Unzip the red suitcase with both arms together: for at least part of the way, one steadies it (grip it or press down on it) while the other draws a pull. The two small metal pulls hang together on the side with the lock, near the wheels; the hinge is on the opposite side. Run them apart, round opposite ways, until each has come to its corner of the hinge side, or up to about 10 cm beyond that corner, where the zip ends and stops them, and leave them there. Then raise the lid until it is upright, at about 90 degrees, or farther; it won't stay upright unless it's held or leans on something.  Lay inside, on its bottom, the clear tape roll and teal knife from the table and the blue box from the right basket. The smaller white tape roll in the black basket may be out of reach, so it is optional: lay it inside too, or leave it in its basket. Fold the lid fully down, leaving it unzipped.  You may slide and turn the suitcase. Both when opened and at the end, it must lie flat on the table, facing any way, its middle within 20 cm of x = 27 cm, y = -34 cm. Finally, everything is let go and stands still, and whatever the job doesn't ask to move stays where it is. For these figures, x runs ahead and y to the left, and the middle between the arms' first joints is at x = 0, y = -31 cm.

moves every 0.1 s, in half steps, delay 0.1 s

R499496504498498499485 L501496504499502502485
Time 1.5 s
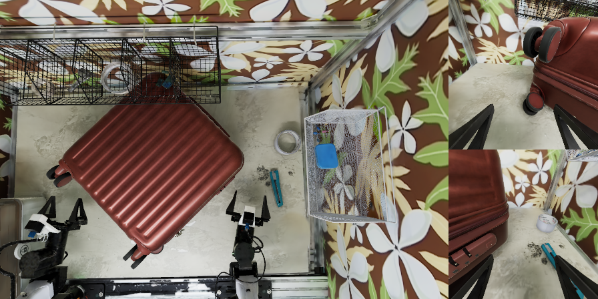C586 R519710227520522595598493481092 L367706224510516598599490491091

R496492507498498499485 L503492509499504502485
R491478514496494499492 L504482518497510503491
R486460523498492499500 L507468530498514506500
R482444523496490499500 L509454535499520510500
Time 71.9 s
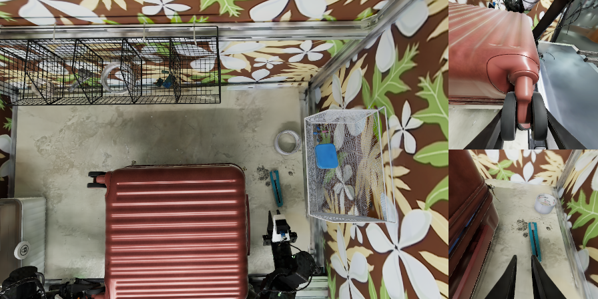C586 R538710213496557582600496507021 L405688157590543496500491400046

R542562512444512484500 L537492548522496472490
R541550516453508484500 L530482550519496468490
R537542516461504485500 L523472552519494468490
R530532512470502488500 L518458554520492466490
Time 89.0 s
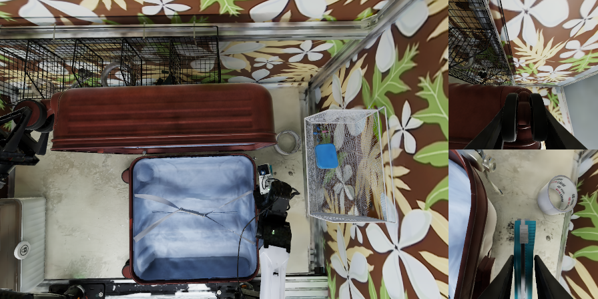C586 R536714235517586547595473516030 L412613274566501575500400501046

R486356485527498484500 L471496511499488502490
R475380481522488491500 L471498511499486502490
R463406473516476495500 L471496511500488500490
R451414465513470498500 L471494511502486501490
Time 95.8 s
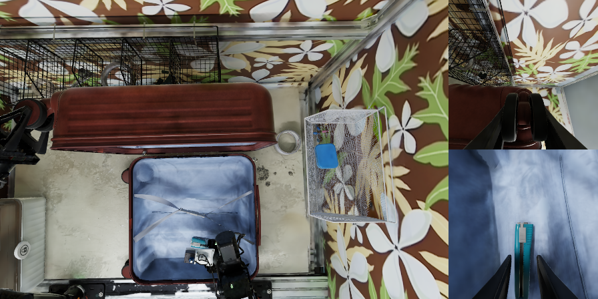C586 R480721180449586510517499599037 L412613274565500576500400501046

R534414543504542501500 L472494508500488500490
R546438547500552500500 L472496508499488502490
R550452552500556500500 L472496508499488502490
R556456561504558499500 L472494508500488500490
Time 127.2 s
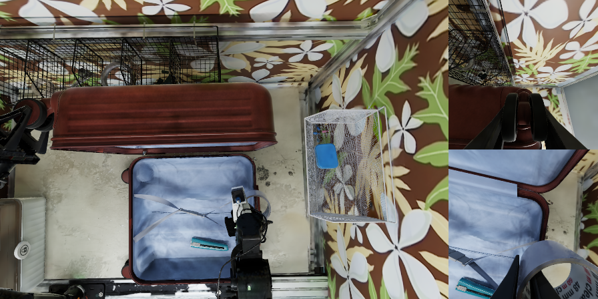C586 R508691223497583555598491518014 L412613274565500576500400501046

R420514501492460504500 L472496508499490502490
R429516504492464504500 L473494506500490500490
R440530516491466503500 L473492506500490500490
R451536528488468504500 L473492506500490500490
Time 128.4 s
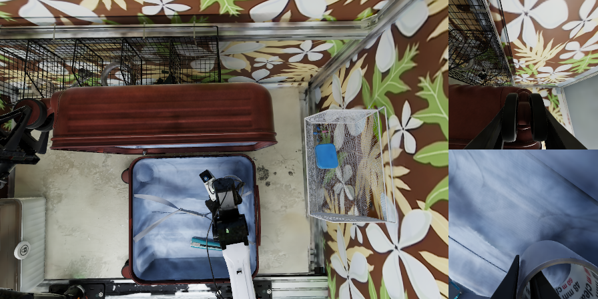C586 R492716230483593532585497553014 L412613274565500576500400501046

R480532521500492506500 L472494508500490500490
R483522513499494508500 L472494508500490500490
R484520505499494508500 L473494506500490500490
R485520501499494508500 L473494506500490500490
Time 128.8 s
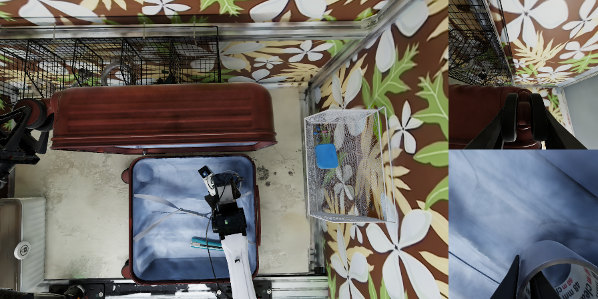C586 R491721233482593532584497555014 L412613274565500576500400501046

R487524500500494506500 L472496508499490502490
R487524500498496506500 L472496508499490502490
R487522500498496506500 L473494506500490500490
R487520500498496506500 L473492506502490501490
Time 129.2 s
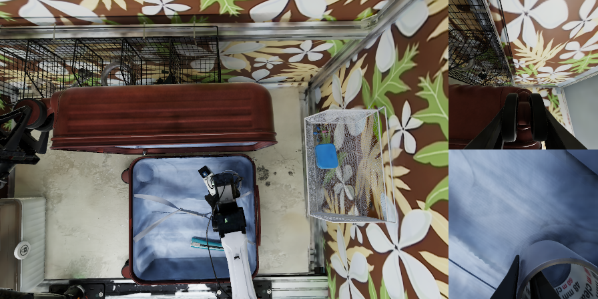C586 R491724233481593533583497556014 L412613274565500576500400501046

R488522498498496506500 L472494508500490500490
R489518496498496506500 L473494506500490500490
R488512498498496506500 L473496506499490502490
R488506498498496506500 L472496508499490502490
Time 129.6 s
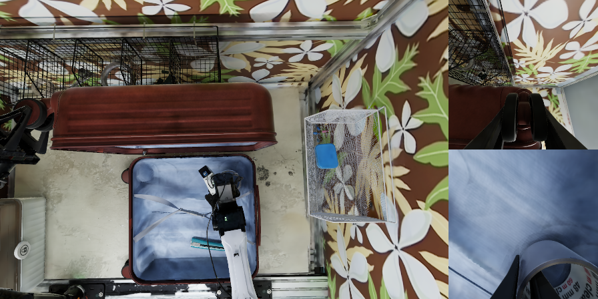C586 R491726233481593533583497556014 L412613274565500576500400501046

R488504498498496506500 L473494506500490500490
R488504498497496508500 L473492506502490501490
R489504496497496508500 L473492506500490500490
R491504497498498506500 L472494508500490500490
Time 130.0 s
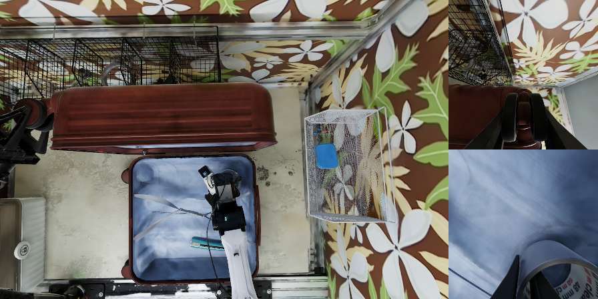C586 R490726234481592533583498556014 L412613274565500576500400501046

R492502497 L473496506499490502490
R496502499 L473494506500490500490
L473494506500490500490
L472494508500490500490
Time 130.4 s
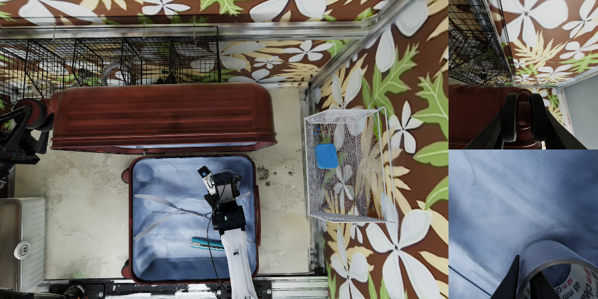C586 R489727233478592532582499557014 L412613274565500576500400501046

L473494506500490500490
L473494506500490500490
L473494506500490500490
R500500500500500500540 L473496506499490502490
R500500500500500500540 L472496508499490502490
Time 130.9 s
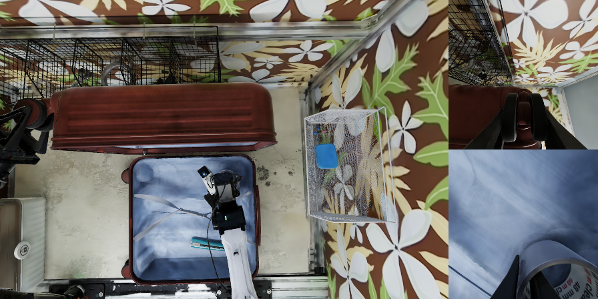C586 R489727233478592532582500557022 L412613274565500576500400501046

R501500498498500499540 L472494508500490500490
R501500498498500499520 L473494506500490500490
R501500496498500499511 L473492506502490501490
L473494506500490500490
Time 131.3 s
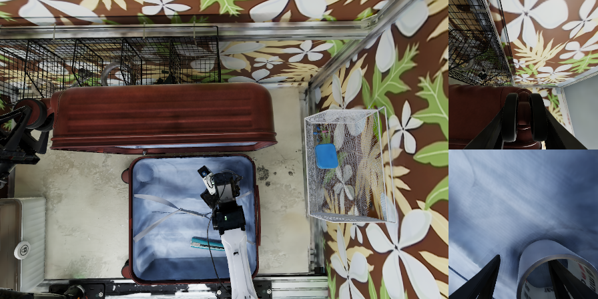C586 R489727234478592533582499557072 L412613274565500576500400501046

L472494508500490500490
L473496506499490502490
L473496506499490502490
R501492498 L473494506500490500490
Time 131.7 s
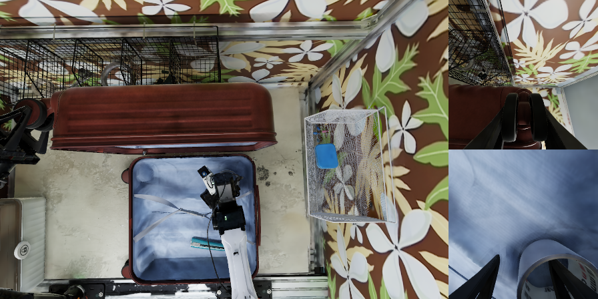C586 R489727233478592532582500557072 L412613274565500576500400501046

R500484500 L473492506500490500490
R499468502 L473494506500490500490
R500450506 L473494506500490500490
R500420506 L472494508500490500490
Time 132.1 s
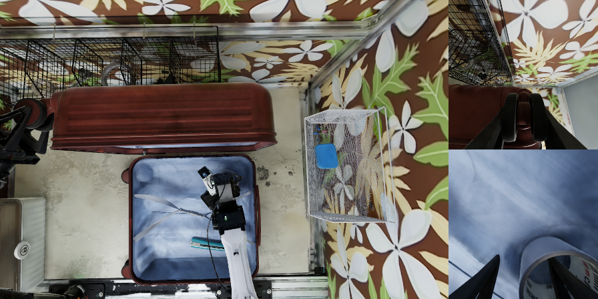C586 R489726232479593530582501557072 L412613274565500576500400501046

R504396501508500501500 L473494506500490500490
R515370480514504503500 L473494506500490500490
R528352461520506503500 L473494506500490500490
R544350449526512504500 L473496506500490500490
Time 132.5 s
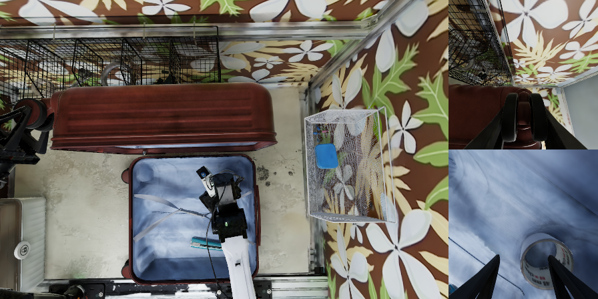C586 R489716233478593531582500557072 L412613274565500576500400501046

R555354449528514505500 L473496506499490502490
R567362463528518505500 L472496508499490502490
R570370473526520504500 L473496506499490502490
R571368490528520505500 L473492506500490500490
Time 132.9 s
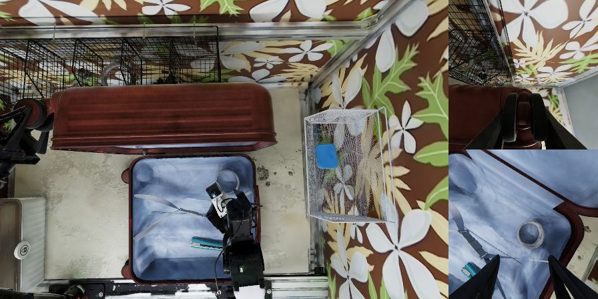C586 R498691225479586548587494549072 L412613274565500576500400501046

R572364499530520506500 L473494506500490500490
R576362506532518504500 L473492506502490501490
R577362509530518504500 L472494508500490500490
R579368516528518503500 L472494508500490500490
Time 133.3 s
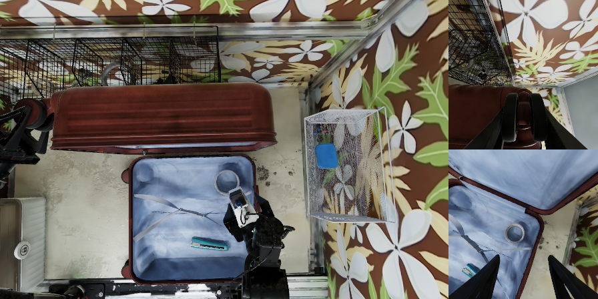C586 R511672227485578561593490535072 L412613274565500576500400501046

R579374522528518503500 L473496506499490502490
R584398539520516504500 L473494506500490500490
R589418551513514504500 L473494506500490500490
R580442556509510503500 L472494508500490500490
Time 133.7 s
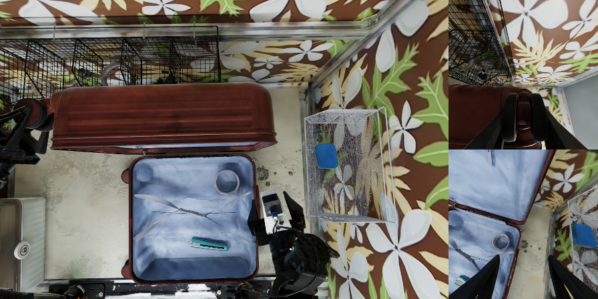C586 R526652232492568573597488522072 L412613274565500576500400501046

R568460554506508502500 L473494506500490500490
R548472539 L473494506500490500490
R550478540504504501500 L473494506500490500490
R560486541502506501500 L472496508499490502490
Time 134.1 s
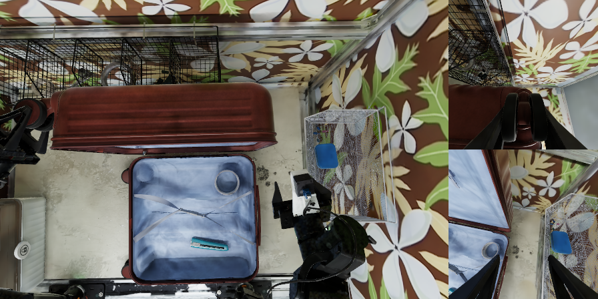C586 R538647242495567574598489516072 L412613274565500576500400501046

R553490532 L473496506499490502490
R557500532503506499500 L473494506500490500490
R563510527500506500500 L473492506500490500490
R556504523503506499500 L473494506500490500490
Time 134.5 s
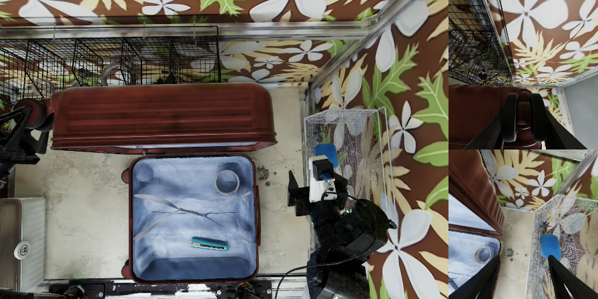C586 R547648248498568574599490512072 L412613274565500576500400501046

R561510520503508497500 L473494506500490500490
R552514513501506496500 L473494506500490500490
R552510513503506497500 L472494508500490500490
R544504513504504495500 L473494506500490500490
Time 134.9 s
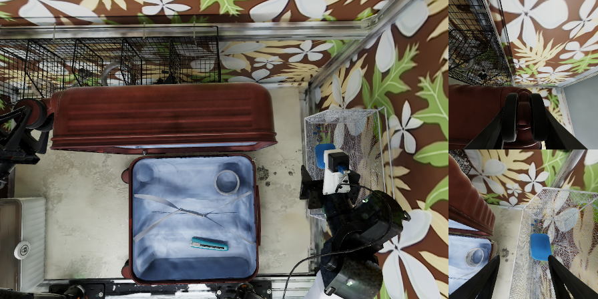C586 R555652250500569572599492508072 L412613274565500576500400501046

R540500513506504496500 L473494506500490500490
R534494513508502494500 L472494508500490500490
R534490513508502494500 L473496506499490502490
R533490515508502494500 L473496506499490502490
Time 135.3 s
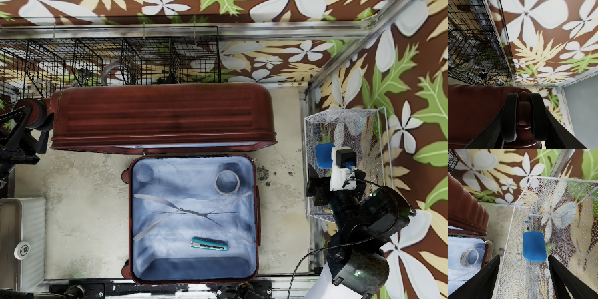C586 R560655251502571570600492505072 L412613274565500576500400501046

R531492515508502494500 L473494506500490500490
R528492511508502494500 L473494506500490500490
R528490511508502494500 L473494506500490500490
R527494513506502494500 L472494508500490500490
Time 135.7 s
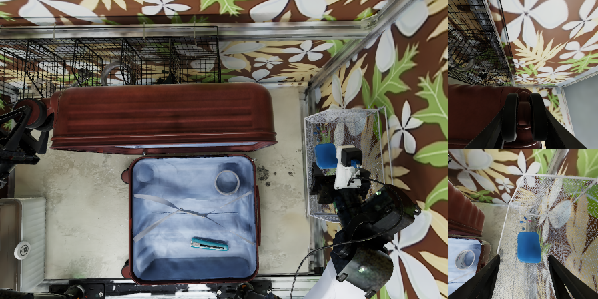C586 R563656251503571570600492504072 L412613274565500576500400501046

R523494512506500496500 L472494508500490500490
R520490511506500494500 L473494506500490500490
R516484508508500494500 L473494506500490500490
R513482506508500494500 L472494508500490500490
